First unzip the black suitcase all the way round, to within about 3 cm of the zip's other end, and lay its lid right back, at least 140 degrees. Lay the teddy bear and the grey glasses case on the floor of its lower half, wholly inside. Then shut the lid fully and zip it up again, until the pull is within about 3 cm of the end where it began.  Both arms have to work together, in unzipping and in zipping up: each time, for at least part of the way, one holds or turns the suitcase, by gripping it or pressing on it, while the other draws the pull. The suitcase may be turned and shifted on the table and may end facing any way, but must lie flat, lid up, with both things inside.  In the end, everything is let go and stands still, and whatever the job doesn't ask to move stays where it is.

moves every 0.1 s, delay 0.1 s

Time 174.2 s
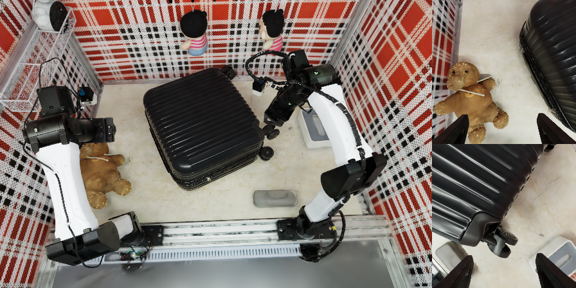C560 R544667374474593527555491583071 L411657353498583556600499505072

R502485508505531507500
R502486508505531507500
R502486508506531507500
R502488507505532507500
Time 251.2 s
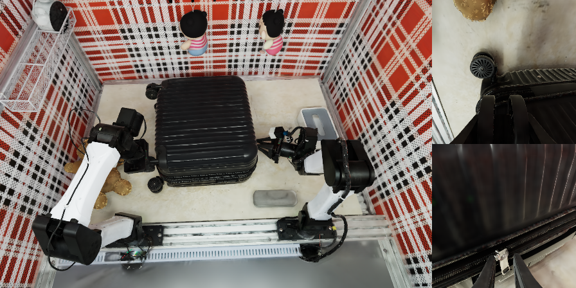C560 R535709370408517534535502594022 L437691341508598517487484598044

R500497501 L500502500
R500497500 L500502500
R500498500 L500502500
L500502500
L500502500
L500502500
L500502500
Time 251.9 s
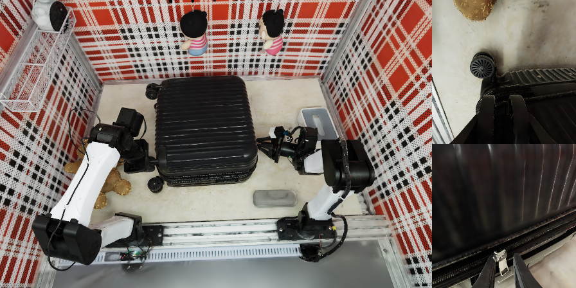C560 R535709371408516535535501594022 L437691341508598517487484598044

R500498499501500500478 L500502500
R500498498501500500478 L500502500
R500499498500500500492
R500499498500500500493 L500502500
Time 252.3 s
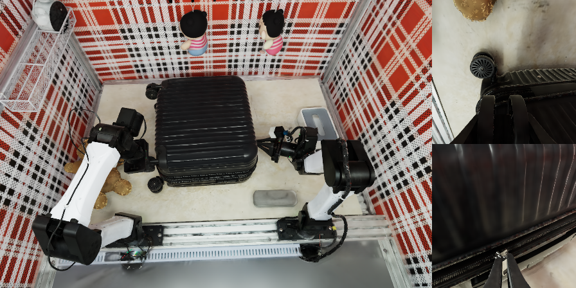C560 R535708371408516534535501594008 L437691341508598517487484598044

R500499498500500500493 L500502500
L500502500
L500502500
L500502500
L500502500
L500502500
L500502500
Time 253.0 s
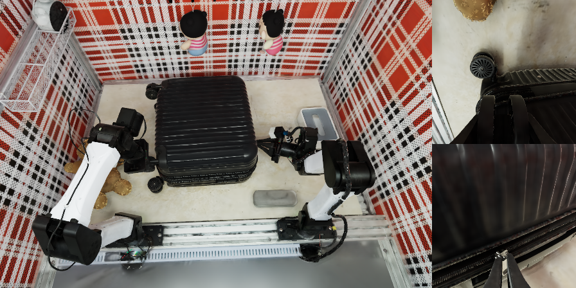C560 R535708370408517535535501594008 L437691341508598517487484598044

hold
R499502488496500500493 L500502500
R498505477492500498493 L500502500
R497506471491497498493 L500502500
R496506469491492498493 L500502500
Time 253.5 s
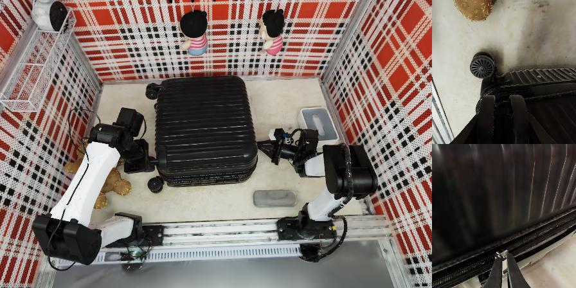C560 R536708368409519537538501593008 L437691341508598517487484598044

R496506473492489500493 L500502500
R496505474492488501493 L500502500
R496505474492488502493 L500502500
R495505473492487502493 L500502500
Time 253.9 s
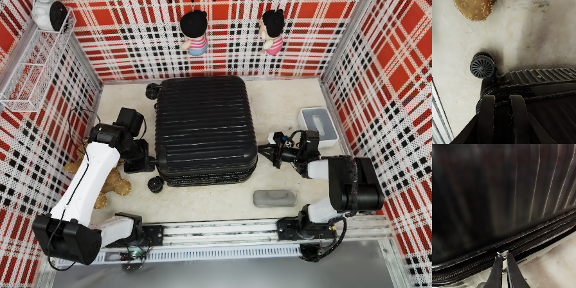C560 R536708364409525534535499594008 L437691341508598517487484598044

R495505472491488502493 L500502500
R496505472490488503493 L500502500
R497506469489492501493 L500502500
R498506466489496500493 L500502500
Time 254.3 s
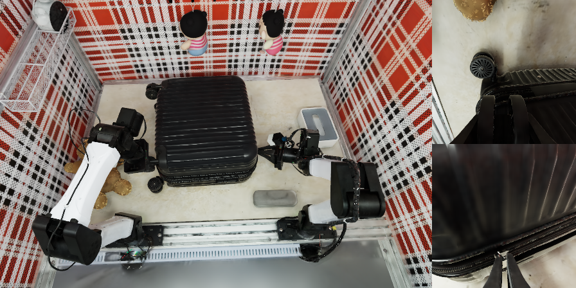C560 R536708361409529529530499595008 L437691341508598517487484598044

R499505468489502500493 L500502500
R499504474491506500493 L500502500
R500504482490511501493 L500502500
R501504489490515502493 L500502500
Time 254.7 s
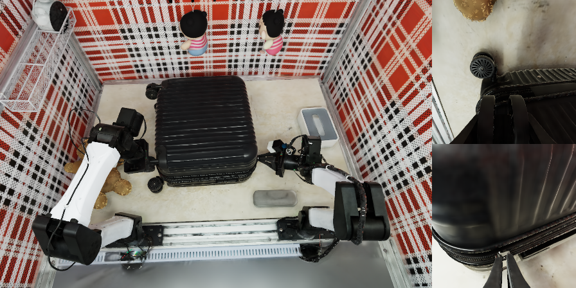C560 R536708353411533531533499594008 L437691341508598517487484598044

R503506493489518501493 L500502500
R504508496488521500493 L500502500
R504508497488522499493 L500502500
R506509498488523498493 L500502500
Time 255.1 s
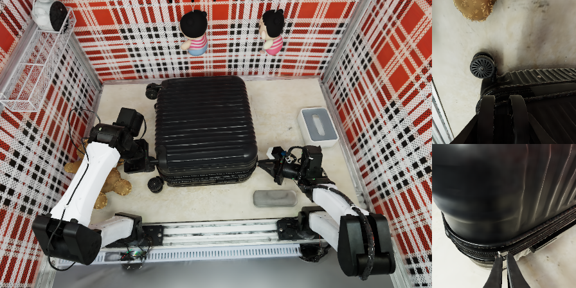C560 R536708348415534541544499590008 L437691341508598517487484598044

R507509500488523497493 L500502500
R508510501488522497493 L500502500
R508510500489521496493 L500502500
R508510499490520496493
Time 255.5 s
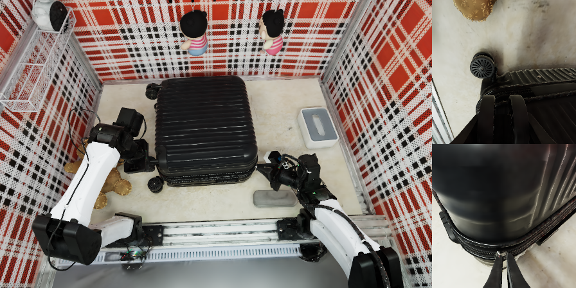C560 R535708344423538551555500584008 L437691341508598517487484598044

R507510500492519497493 L500502500
R507509501494518498493 L500502500
R505508502495517498493 L500502500
R505507502496517498493 L500502500
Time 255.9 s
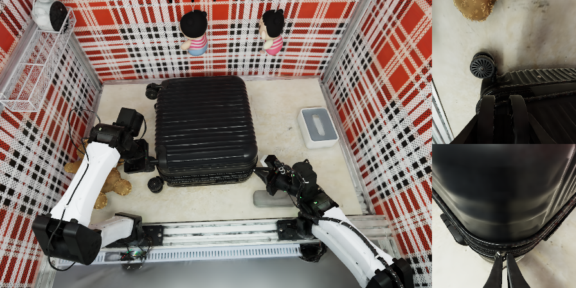C560 R533708341428540557562499579008 L437691341508598517487484598044

R503504503497517499493
R502499505499517501493 L500502500
R501498506500517502493 L500502500
R500496507502516504493 L500502500
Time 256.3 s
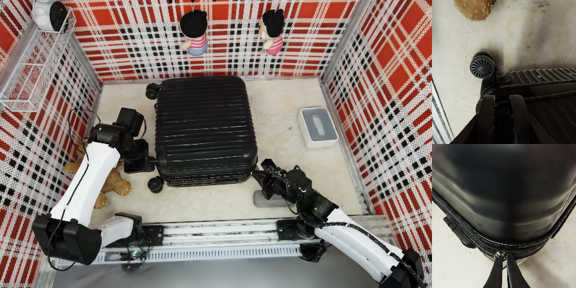C560 R530708338432540562567499574008 L437691341508598517487484598044

R498496507503516506493 L500502500
R497495507504516508493 L500502500
R495494507503516508493
R495494507503517509493
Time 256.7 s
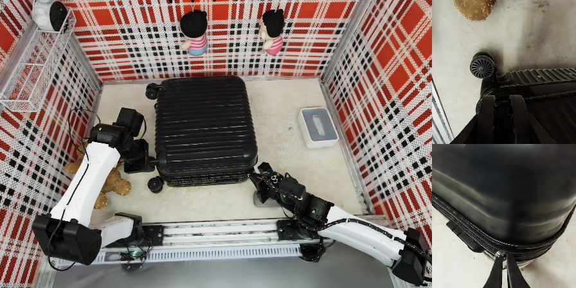C560 R527708336436537567572499569008 L437691341508598517487484598044

R497493508502518509493 L500502500
R499493508502520509493 L500502500
R500493508501521509493 L500502500
R501493508500523509493 L500502500
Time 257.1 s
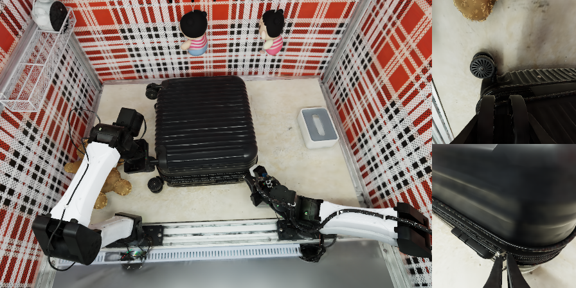C560 R523708335441534573577500563008 L437691341508598517487484598044

R502493508500524508493 L500502500
R502493507500524508493 L500502500
R498493505501523508493 L500502500
R495494504501521508493 L500502500
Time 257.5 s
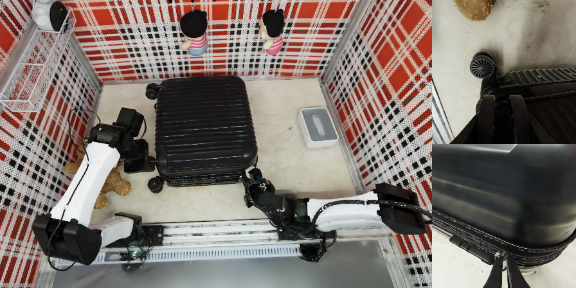C560 R520708335451533580585499552008 L437691341508598517487484598044

R498495505501518507493 L500502500
R498496505502512507493 L500502500
R497496504503509506493 L500502500
R495496504503507506493 L500502500
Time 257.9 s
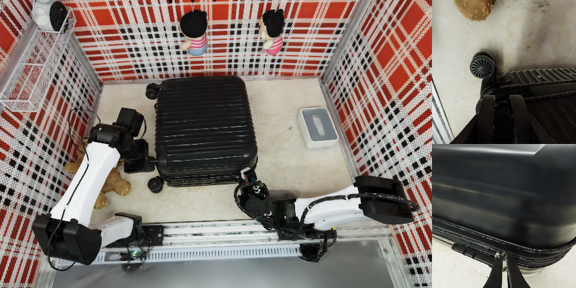C560 R518708334458532585590499544008 L437691341508598517487484598044

R493496504503505505493 L500502500
R492496503503503505493 L500502500
R491496503503502504493 L500502500
R491498502503500501493 L500502500
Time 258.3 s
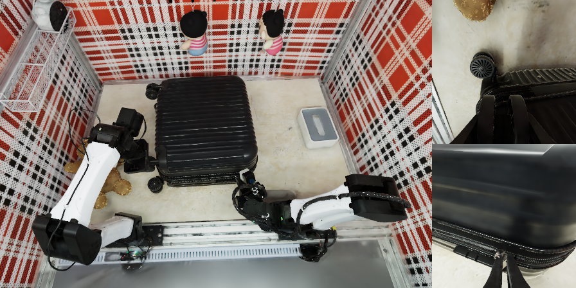C560 R516708334459529587590499543008 L437691341508598517487484598044

R491499502502499497493 L500502500
R492499502502499498493 L500502500
R494499502 L500502500
R494499502 L500502500
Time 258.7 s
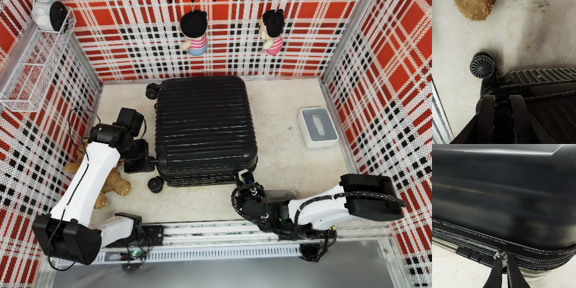C560 R516708334459528587590499543008 L437691341508598517487484598044

R495499502 L500502500
R495499502 L500502500
R495499502 L500502500
R495499502 L500502500
R495499502 L500502500
R487497499503496502493 L500502500
R480494497505493507493 L500502500
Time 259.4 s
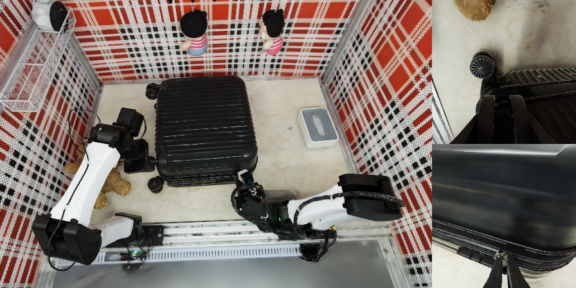C560 R515708334459528587590499543008 L437691341508598517487484598044

R479494497506495508493 L500502500
R481493498506498508493 L500502500
R484493499505504507493 L500502500
R486494501505510506493 L499502500
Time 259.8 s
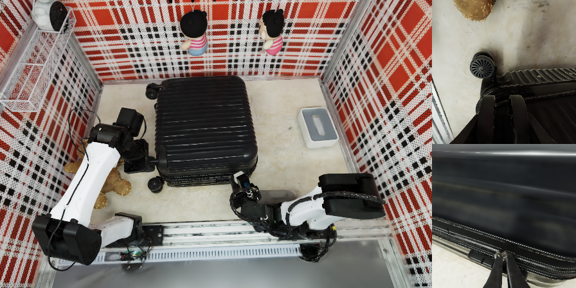C560 R511708334456522587589499546008 L437691341508598517487484598044

R484494500505512504493 L500502500
R482495499506513502493 L500502500
R482498499504511500493 L500502500
R481500498502510499493 L500502500
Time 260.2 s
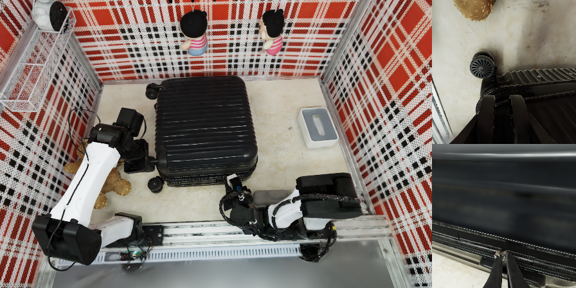C560 R505708333463517591592499538008 L437691341508598517487484598044

R475499498501506499493 L500502500
R468498497501502499493 L500502500
R462498497 L499502500
R458498497 L500502500
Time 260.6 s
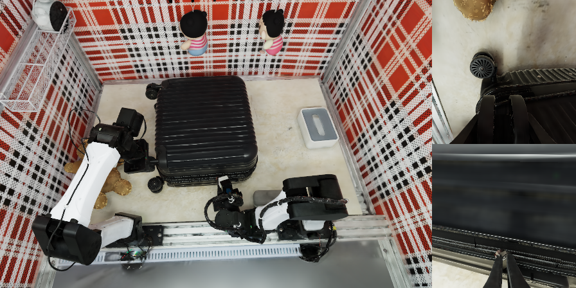C560 R498708332469516594595499532008 L437691341508598517487484598044

R455499497500498498493
R455500497500498497493 L499502500
R458500498500499497493 L500502500
R462500499501500497493 L500502500
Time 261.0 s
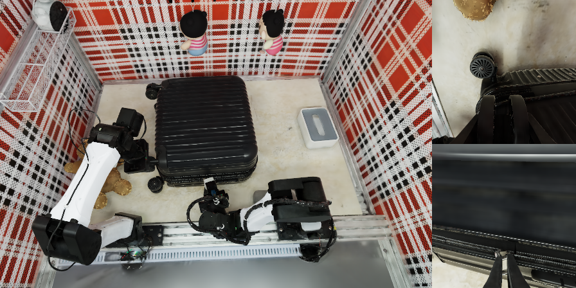C560 R487708331469515594595499531008 L437691341508598517487484598044

R469501499501500496493 L500502500
R474501500501501497493 L500502500
R479501501501501497493 L499502500
R481501502501500497493 L499502500
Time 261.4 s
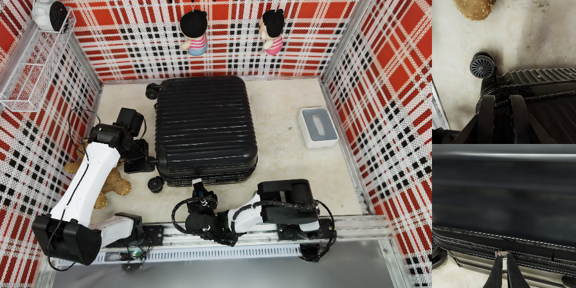C560 R478708331470515594595499530008 L437691341508598517487484598044

R483502501501500497493 L500502500
R483502501501500497493 L500502500
R482502501501499497493 L500502500
R482502501501499497493 L499502500
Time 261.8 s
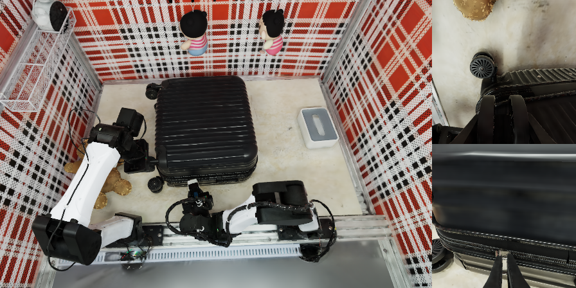C560 R475708330471514595596499529008 L437691341508598517487484598044

R484502501501499497493 L500502500
R486502501500499497493 L500502500
R489502501500499497493 L499502500
R491502501500499497493 L500502500
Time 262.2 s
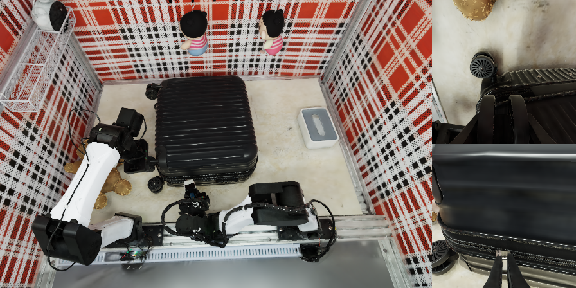C560 R473708330472514595596499529008 L437691341508598517487484598044

R491503502500498497493 L500502500
R492502502500498497493 L500502500
R492502501500498497493 L499502500
R493502501500499497493 L500502500
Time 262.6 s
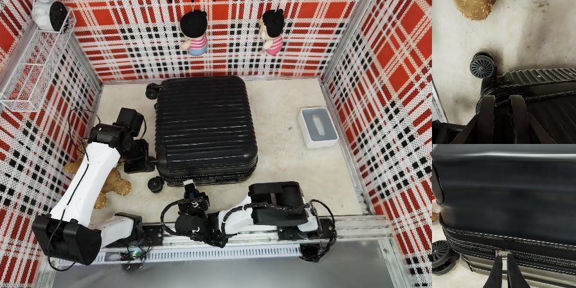C560 R472708330472514595596499529008 L437691341508598517487484598044

R493502501500499497493 L500502500
R493502502500499497493 L500502500
R495502502500499497493 L500502500
R497502502500499497493 L499502500
